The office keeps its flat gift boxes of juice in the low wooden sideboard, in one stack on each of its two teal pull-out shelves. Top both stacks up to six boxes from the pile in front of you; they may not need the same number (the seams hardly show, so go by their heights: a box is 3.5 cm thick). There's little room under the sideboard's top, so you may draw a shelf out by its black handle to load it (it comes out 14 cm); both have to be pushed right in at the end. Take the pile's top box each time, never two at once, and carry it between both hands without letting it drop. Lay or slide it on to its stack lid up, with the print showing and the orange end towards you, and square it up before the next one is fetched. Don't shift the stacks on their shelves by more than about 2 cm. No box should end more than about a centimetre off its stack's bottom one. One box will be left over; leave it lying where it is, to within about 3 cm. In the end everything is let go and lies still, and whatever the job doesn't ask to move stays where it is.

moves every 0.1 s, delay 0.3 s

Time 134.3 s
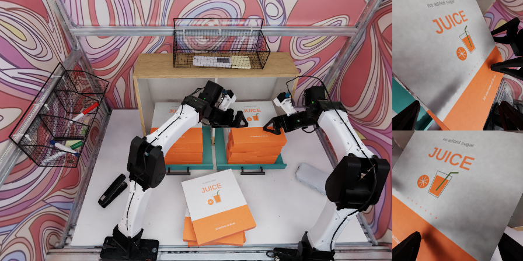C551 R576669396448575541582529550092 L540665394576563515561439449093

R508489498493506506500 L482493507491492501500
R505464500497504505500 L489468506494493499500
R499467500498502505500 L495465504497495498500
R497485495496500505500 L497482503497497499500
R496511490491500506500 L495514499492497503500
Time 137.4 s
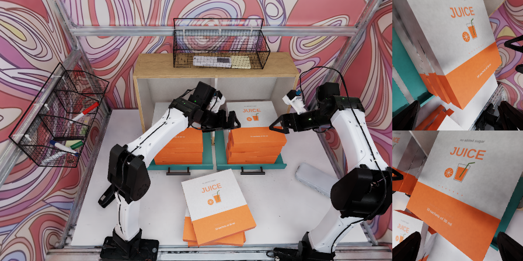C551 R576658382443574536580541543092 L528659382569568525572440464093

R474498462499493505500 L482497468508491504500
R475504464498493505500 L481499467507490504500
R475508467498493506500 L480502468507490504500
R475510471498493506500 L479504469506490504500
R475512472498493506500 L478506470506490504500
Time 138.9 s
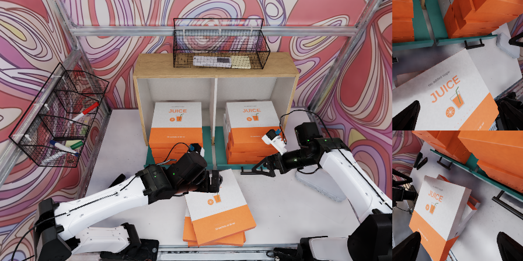C551 R553672346426566513561559553092 L507672334552572545585455474093

R479517478499496504500 L470518478506487504500
R480519476498496503500 L476522480507489504500
R481520474498496502500 L482526483507490504500
R482521474498496502500 L487528484507493505500
R485521475498497501500 L492528490507493505500
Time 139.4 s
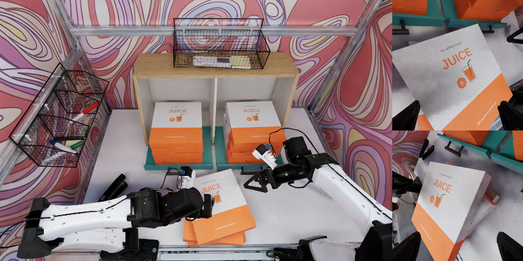C551 R545681336423563506556563554092 L501679320548572550588458477093

R488517480498497500500 L497525496507494505500
R490514484 L500521499507495504500
R493513488499498499500 L500516501507496503500
R496513489498499498500 L498512502507497503500
R498512491498499497500 L496510504507497503500
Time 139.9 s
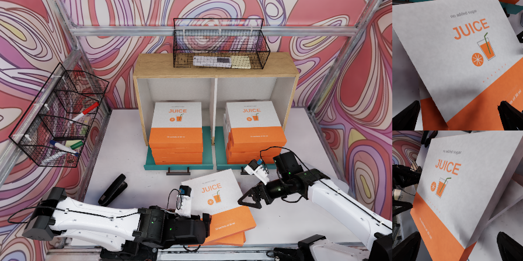C551 R540689326422562498552567554092 L500692312541575552591465478093

R499510493 L496506505507497503500
R498502499502500498500 L498500504506498502500
R497494504504500500500 L500493504505498501500
R497493504504500500500 L498493503504499502500
R497494504504500500500 L498494503504499502500
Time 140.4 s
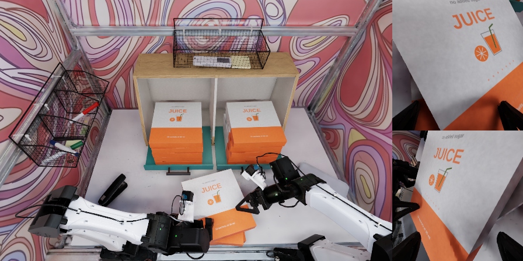C551 R539692323422563496552568553092 L501695311541573555591464479093

R498495503504500500500 L498494504505499502500
R498495503504499499500 L498494504505499502500
R498496502503499499500 L498494503504499502500
R498496502503499499500 L498494503504499502500
R499497502 L497495504504499502500
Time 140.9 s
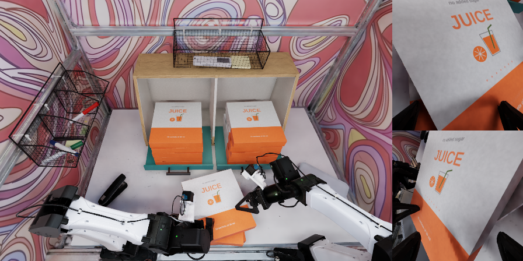C551 R538691323422562497551567553092 L502695311541573555591464479093

R499498501 L497497504504499502500
L497499503503499501500
L498499502
hold
hold
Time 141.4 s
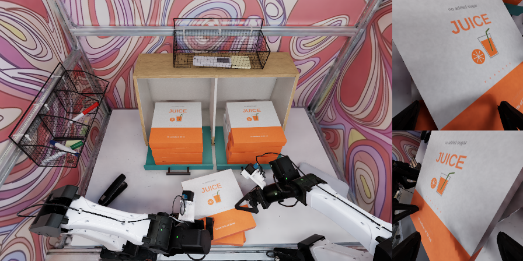C551 R538690324422563498552565555092 L501694312540572557592467478093

hold
hold
R494498495500497503500 L511497499498501496500
R487495490500495505500 L521494499497503493500
R483490485501491510500 L528488498499504490500
R483485483502489514500 L532483498502505489500
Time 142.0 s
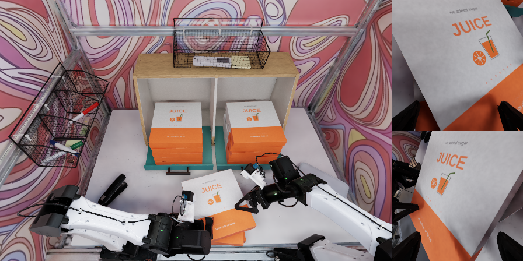C551 R538690324422563498551565556092 L501693312540571558592467478093

R486480483502488514500 L526479497504506492500
R486474481502487514500 L522474497505506493500
R486466482501488513500 L520466499504505493500
R487459483500490513500 L517459501503504493500
R486448489501491512500 L516450502501505493500
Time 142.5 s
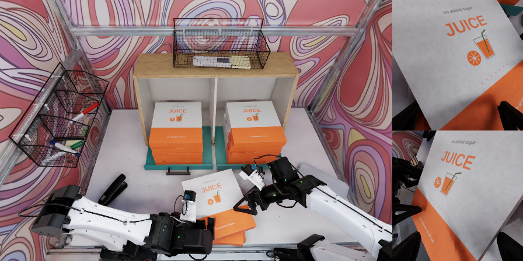C551 R536689322422563497550564559092 L502693312540571558592469475093

R485443492501493511500 L514445503500506492500
R483438495500493510500 L513437504499507493500
R481436497499494510500 L512433505497509493500
R481433499500495509500 L514431505496511494500
R480433500500495509500 L517432504496513494500
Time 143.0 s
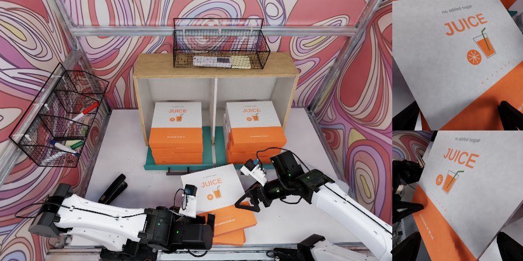C551 R535676323422562498548563561092 L501680314539571558592473471093

R478434503501494509500 L521433505496515492500
R475436507503494510500 L524435508496517491500
R470451514505493511500 L525445515498518487500
R465465519506493511500 L525454521501520483500
R469479510504491511500 L530467512502519482500
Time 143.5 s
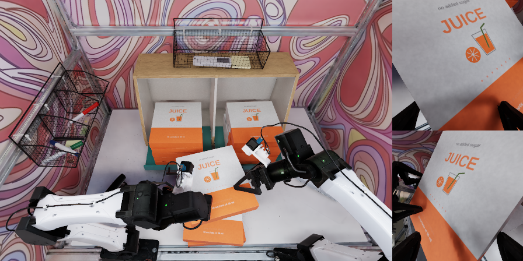C551 R532652329421561505550560563092 L498656319540575553591473469093

R469482511504491511500 L530471514504519482500
R470482513505492510500 L530473518505520483500
R466479518506493510500 L528475528504519483500
R463480521507493510500 L527475534506520483500
R463480522507493510500 L527473534508522483500
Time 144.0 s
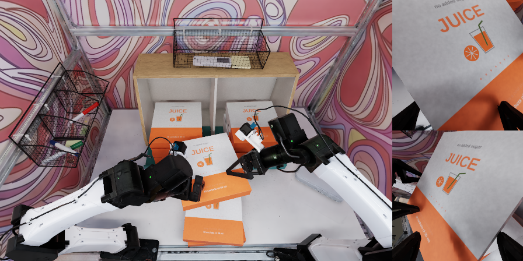C551 R527648337421561507551559563092 L492652328542577548590472465093

R464481523507494510500 L526472534509524483500
R462480525507494510500 L523472535509526484500
R460479525508495510500 L519472535510527484500
R458478527509495510500 L517471536510527484500
R456479528509495510500 L514472535510527484500
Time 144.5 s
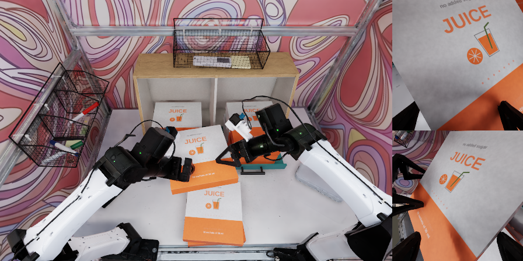C551 R519648347422562510553557563092 L484654342542580543589471466093

R462480521508494510500 L520472525510526484500
R461480521509494510500 L519473525510525483500
R460480522509494510500 L517473526510524483500
R460479520509494511500 L518472524510522483500
R458481523509494511500 L516473528510521483500
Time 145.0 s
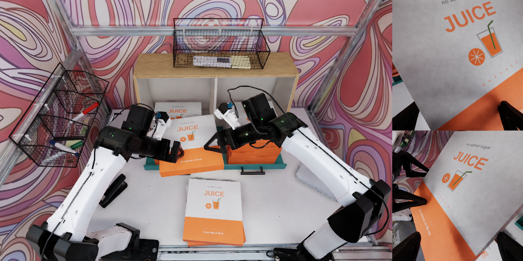C551 R512648359423562514556555562092 L476654356545581538587470460093

R457482524509494511500 L515474529510521483500
R458481521510494511500 L517473526510520483500
R457482522510493511500 L517474528510518483500
R457483523510493511500 L516474529509517483500
R458481521510493511500 L518473527509516482500
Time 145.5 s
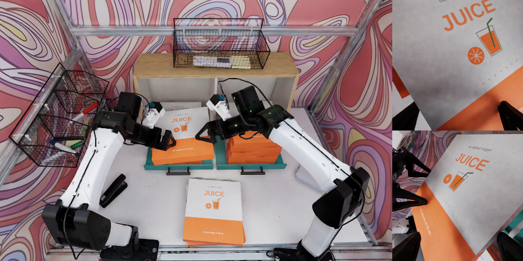C551 R504647370423560519557553562092 L468654369548580536585469456093

R462484524510492512500 L521475531510516482500
R467485527509492512500 L525477533510515483500
R470483528510492512500 L527475535511515482500
R474492528509491511500 L529483536512515483500
R477501523508490510500 L530492535512515485500
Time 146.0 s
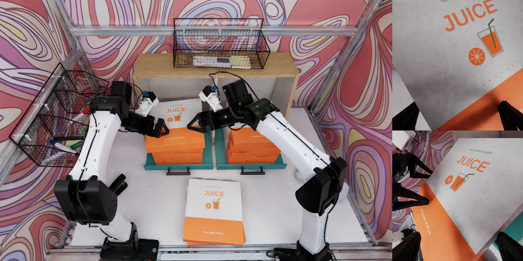C551 R498647381422558524558552563092 L462654382547580536585470456093

R477499513507489510500 L530489526512514485500
R479505505506489509500 L528495517511514487500
R480509499505489507500 L526498508510513488500
R480512495502490507500 L526502503507512488500
R481517493499490505500 L526506500502510488500
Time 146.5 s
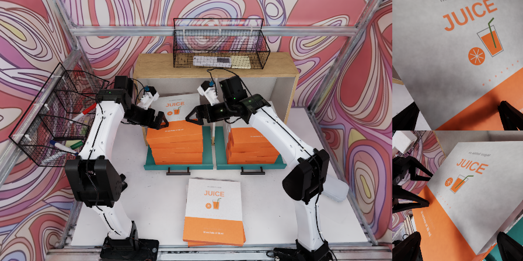C551 R497652392422557527559552562092 L461659392548580536584469455093

R486518495496495503500 L521507497497506489500
R492521498492498500500 L516509494493503491500
R506520502490503499500 L502509498492498493500
R518518505489507499500 L490509501492494494500
R521518506489508498500 L487509503493493495500
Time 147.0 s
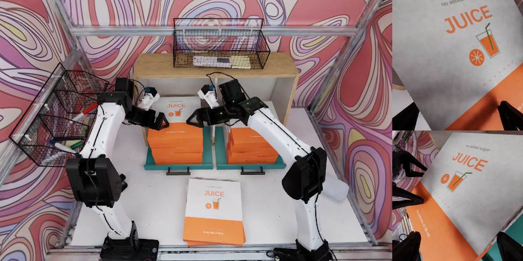C551 R497656392423558525559552561092 L461661393549579538583470453093

R516494506492507500500 L490484506497495496500
R510466506497505502500 L495462507501497496500
R505465505500503502500 L500464506502499496500
R503486504 L502480500500500496500
R505518502493502497500 L502501496496500496500
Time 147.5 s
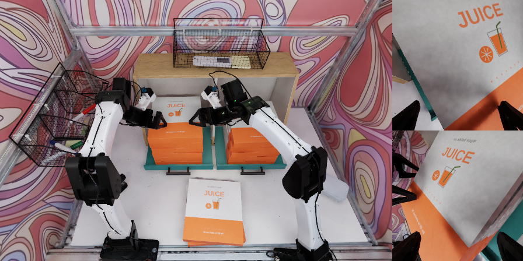C551 R500653393424559526562557554092 L458657395548579538585467460093

R504529503491502496500 L502507498496500496500
R503526505492502497500 L502505501498500496500
R503525506493502497500 L502505502498501496500
R502522506495501498500 L502504502498501496500
R503514504497501499500 L502503502499501496500
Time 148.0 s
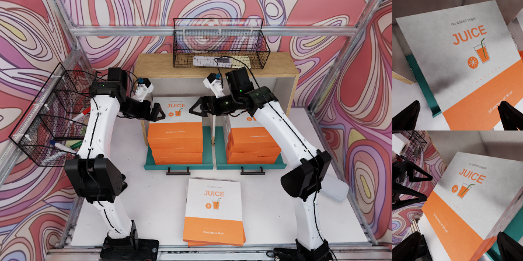C551 R501644393422556528561556556092 L458651394548578539586468460093

R502504503 L503501501499501497500
R501496502 L503499500
R499493501 L502499500
R499494501
R499494501
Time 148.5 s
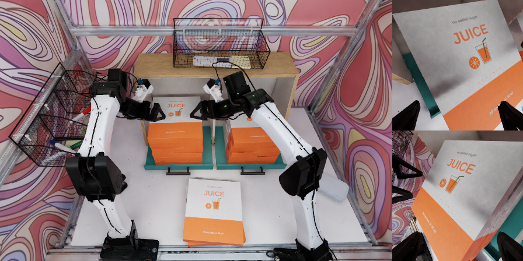C551 R502651394425561525564558551092 L458653395550578538585464460093

R499495500
R500496499
R500496499
R500497499
R500497498
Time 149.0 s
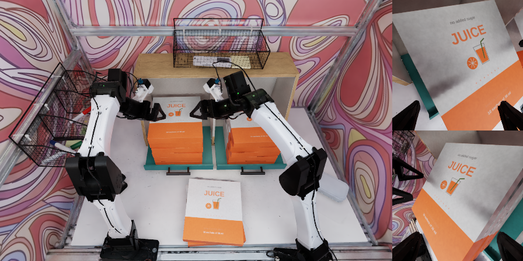C551 R501651394424560526563558552092 L459652395551577538584464460093

R500497498
R500497498
R500497498
R500497498
R500497499
R500498498
R500498498
R500498499
R500496499
R500495499
R500496499
R502496496502501500500 L501497489499501500500
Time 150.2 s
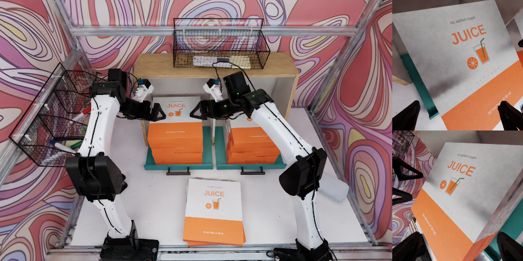C551 R501651394424560526563558552092 L459652395551577537584464460093

R504497493504503499500 L503494477496501499500
R508503486505505498500 L506491463494502498500
R511507483505506497500 L510486451494502497500
R507507486505505497500 L510483454496503496500
R506508484505506497500 L513482453497503495500
R508514481505507496500 L516485453496503495500
R509519480503507496500 L517490454495503495500
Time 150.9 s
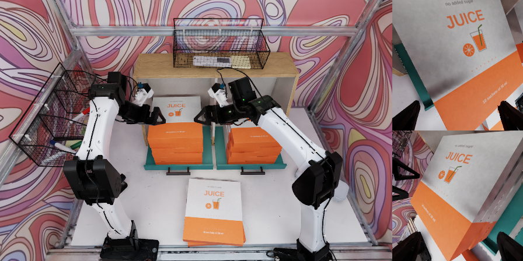C551 R506652387426561530566556550092 L459652386552579533584461462093

R510517478504507496500 L519493456496504495500
R511516478505507496500 L519498458496504494500
R513520474504508496500 L519502458495504494500
R513521473504508496500 L519508462495504494500
R514521474504508496500 L519512466496505494500
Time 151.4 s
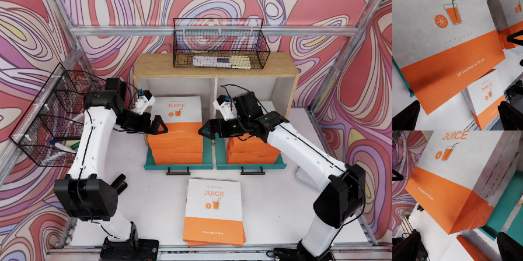C551 R511657375431563535571551548092 L464650372556578527581456461093

R514522474504508496500 L520515469497505493500
R510516485503507497500 L516509479499504494500
R510517484503507496500 L516508480499503494500
R512519482503507496500 L516510479499503493500
R515527473503508495500 L518516472497504493500
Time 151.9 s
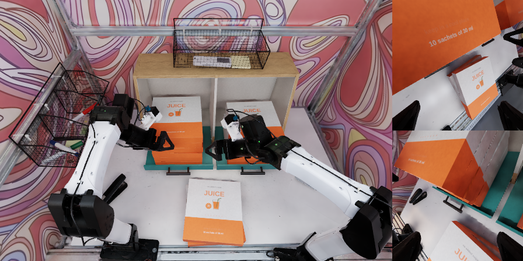C551 R517664360435565541576547545092 L470658359561578517577448462093

R512521481502507496500 L515510478498503494500
R512519483503507497500 L516508478499503493500
R514520483503508496500 L517510477499503493500
R517528474502508495500 L519516471497504493500
R513521482502507496500 L515509478498503494500
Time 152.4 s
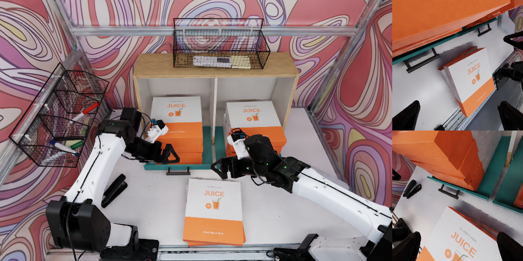C551 R522669350439565546579545543092 L475665352564576511573443463093

R515520484502508496500 L515509479498503493500
R516523483503509496500 L516511478498503493500
R520529475502510495500 L519517472496503492500
R516522483502509496500 L515510479498503493500
R516521486503510496500 L516512480498502493500
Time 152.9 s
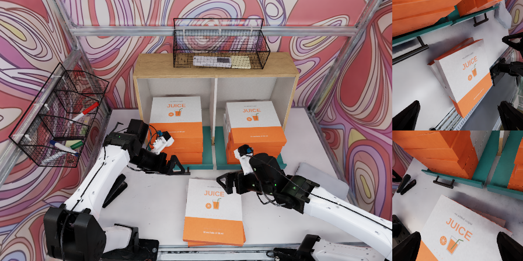C551 R528677339443565550582542540092 L480673343568573504569437464093

R517525483503510496500 L518515480498502493500
R519531476503510496500 L520521474497503494500
R516532477503508497500 L518523473496503495500
R512532481503508497500 L516523475497502496500
R508534482503507497500 L515525474497502496500
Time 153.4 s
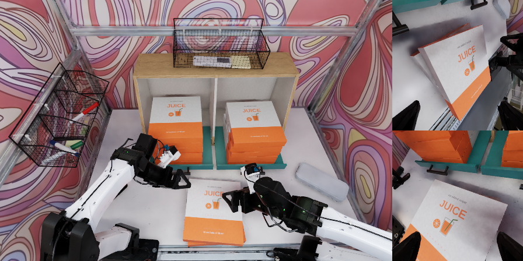C551 R533685327445564554584540538092 L486683333571570496565432466093

R506524490503507497500 L511515483499501497500
R502523493503506497500 L509515485499501498500
R499521495503505498500 L508514487499501499500
R498526492503503497500 L506518483
R501527494503503495500 L503517484499501501500
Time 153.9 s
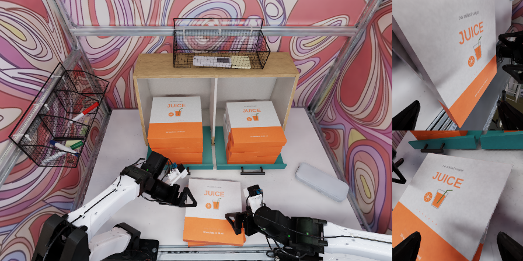C551 R535695317447564555585538537092 L491693324572569489563429468093

R503522498503504495500 L501513489500500501500
R504517501503504495500 L501510492500500501500
R505513502503504496500 L500508494
R501503504503504498500 L502499500503500499500
R498495505503503500500 L505491506505500497500
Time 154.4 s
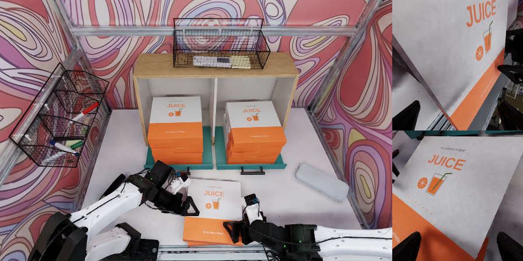C551 R533703312448566554585535539092 L492699317570569484563429470093

R499496505503503499500 L504490506505500497500
R499496505503503499500 L504490505505500497500
R499496505503503499500 L503491504504500498500
R499496505503503499500 L503492504504500498500
R499496505503503499500 L503493503504500498500
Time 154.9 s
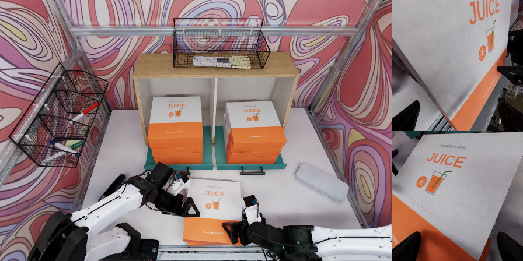C551 R533703312447565555585536538092 L493700317571569484563429470093

R499496505503503498500 L502493503504501498500
R500497504503502498500 L502494503503501499500
R501499503 L502496502
R502501502
R502502501 L499502498
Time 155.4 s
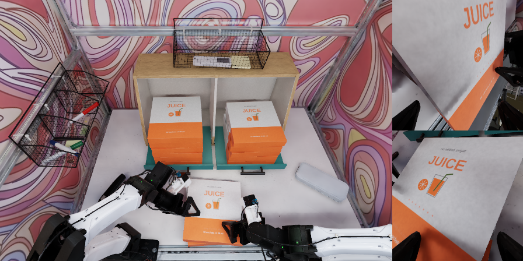C551 R532702313449564557586535538092 L494698318572568486562428468093

R501502500 L499502499
L499502499
R501502499 L499501499
L499501499
L499501499
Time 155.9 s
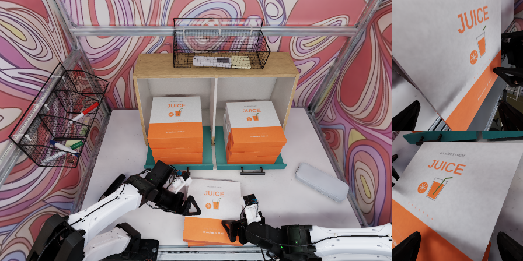C551 R532702314450564558586534537092 L494697319572568487562429467093

L499501499
hold
hold
R488496496499496503500 L507496499502502497500
R476491493498493506500 L514492498503505493500
R468483492500491510500 L520483497506508488500
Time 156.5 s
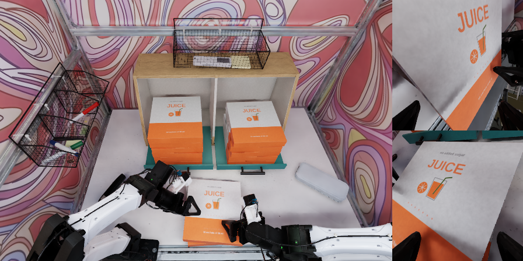C551 R532702314450564558586534537092 L494698318571569486562429467093

R463473492502490514500 L523475498507510483500
R471468494504491512500 L519472495505510484500
R476465496506492509500 L517468492505511484500
R479457496505492508500 L516459492504510485500
R481451497504492508500 L516450493503508485500
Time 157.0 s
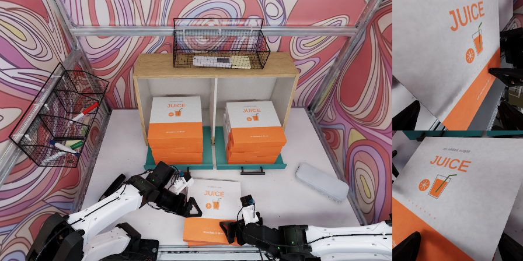C551 R530703313450564557586533539092 L495697318572568485560429463093

R483442499502492509500 L518439499504506486500
R486438500501492509500 L518433502504505486500
R487430503501492508500 L520428506504504487500
R488426503500491508500 L521426508503503488500
R487425503499489507500 L522423509504502488500
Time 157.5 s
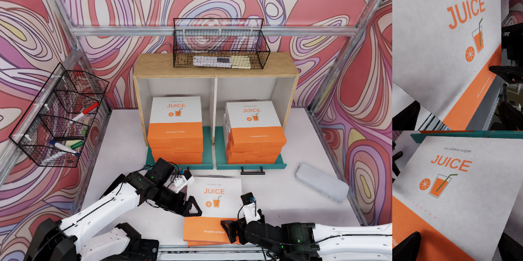C551 R531693314450564558586529542092 L495688317571568484559429461093

R486427503498488506500 L523422509504502488500
R484426501498485507500 L523422509505502488500
R483425499498483508500 L523421509506501488500
R481423501498480510500 L526422512507502487500
R479423502499479511500 L528423514509502486500
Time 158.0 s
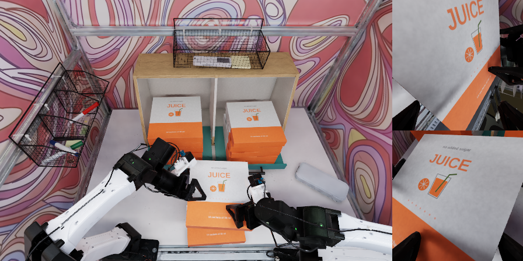C551 R534669319451565558586528542092 L499664322573568490559430460093

R481438508501478512500 L533438522510503484500
R481453512502477513500 L538453527511504483500
R478468507503477513500 L536467523510505484500
R480472511504478513500 L539471528511505484500
R483471516505478514500 L541469532512505483500
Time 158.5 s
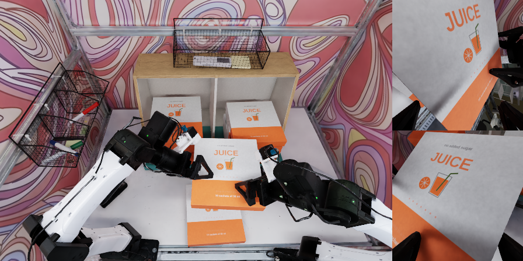C551 R539648327449566555585528544092 L504643330575566498559431457093

R480468513506479515500 L538466527513505482500
R483468516507479514500 L540466529513505483500
R484469517507478514500 L541466530513505483500
R484469515508479515500 L541464529513505482500
R486470518508479514500 L543467531514505482500
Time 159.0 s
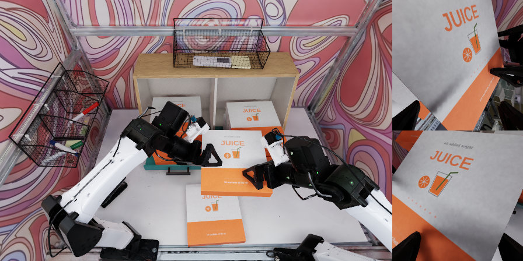C551 R545650337450570551585528545092 L510645339574567500561433457093

R487471520508479514500 L544468531513505483500
R486469519509480514500 L543466529513505483500
R488470521509480514500 L545467531514505483500
R489471522509480515500 L546468530514505484500
R487470520509480515500 L544466527513505483500
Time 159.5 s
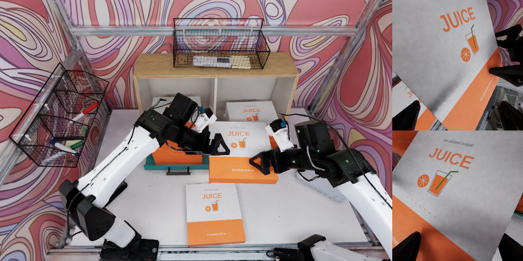C551 R553650349450571549585529544092 L518644351575566504560434455093

R489471521509481514500 L546467529513504484500
R489471522509481514500 L547468529513504484500
R487471519509482515500 L545468526513505484500
R488473521509482515500 L547469527514505484500
R489474522508483515500 L548469528513505484500
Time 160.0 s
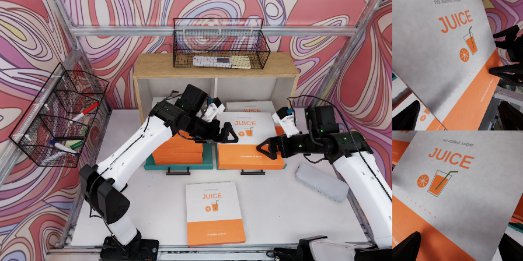C551 R561650361448571548583530546092 L525644362576564509560435453093

R487472520508483515500 L546467525513505483500
R488472522509484515500 L547468527514505483500
R488473522508484515500 L546468527514505483500
R487473521508485515500 L545467526514505483500
R483474526510485515500 L540469529513505482500
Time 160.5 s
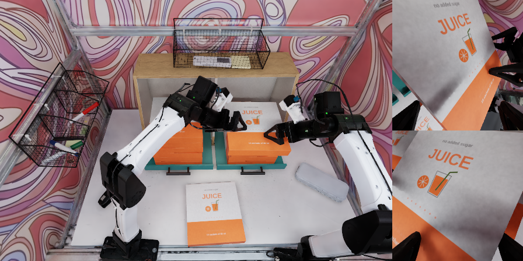C551 R569650374447570548583531547092 L533645374577562515561437451093

R478477528511485514500 L534471529513506482500
R475476534512485514500 L531471533513506482500
R472475525512485514500 L528469525513507482500
R472488518510485513500 L526481518511508484500
R472501510508485511500 L525494510509510486500
